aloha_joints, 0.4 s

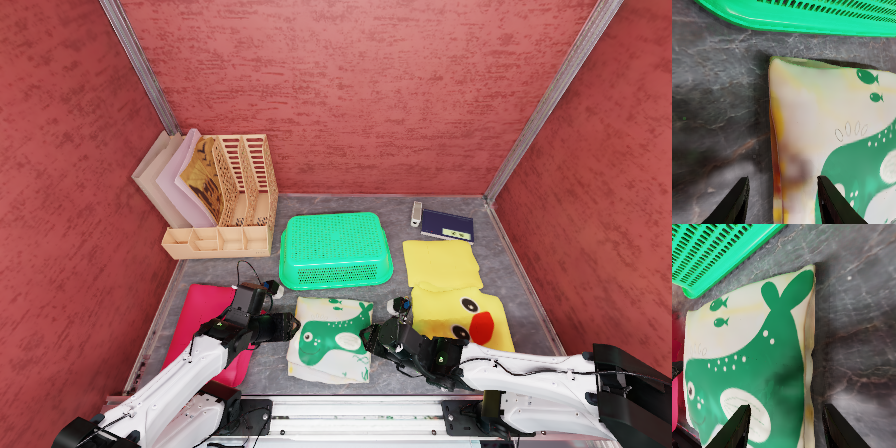R joints 64 75 27 -2 12 74, 172 -41 54, 47 47 -75, -10 -81 -57, 47. L joints -17 58 22 -24 21 -22, 200 179 50, 34 -48 -81, -10 -87 48, 47. Camera -54 59 797, 63 -1 -77, 0 -100 1
[-0.298, 1.011, 0.379, -0.415, 0.372, -0.380, 0.54, 1.114, 1.303, 0.470, -0.042, 0.212, 1.297, 0.54]

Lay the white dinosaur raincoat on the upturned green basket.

[-0.300, 1.026, 0.350, -0.368, 0.388, -0.389, 0.54, 1.117, 1.331, 0.445, -0.003, 0.216, 1.305, 0.54]
